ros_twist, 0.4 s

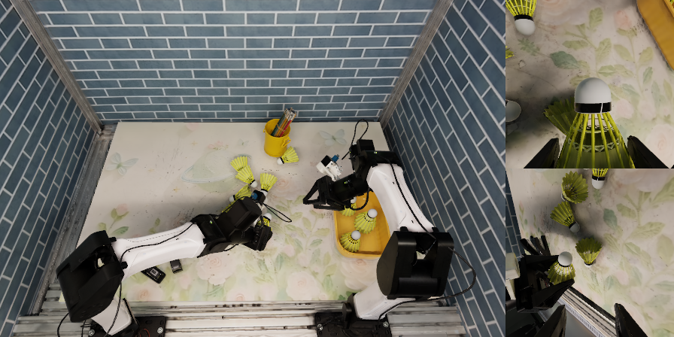R 292 -207 179, 4 67 -75, 3 -75 -67, 43. L 242 -59 101, 36 -51 -78, -53 -80 28, 61. Camera -107 -22 926, 57 -2 -82, -2 -100 1

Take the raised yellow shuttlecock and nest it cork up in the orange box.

right_twist: {linear: {x: -0.003, y: 0.068, z: 0.003}, angular: {x: 0.26, y: 0.04, z: 0.10}}
right_gripper: {position: 0.043}
left_twist: {linear: {x: 0.011, y: 0.009, z: 0.009}, angular: {x: -0.10, y: -0.20, z: -0.30}}
left_gripper: {position: 0.054}
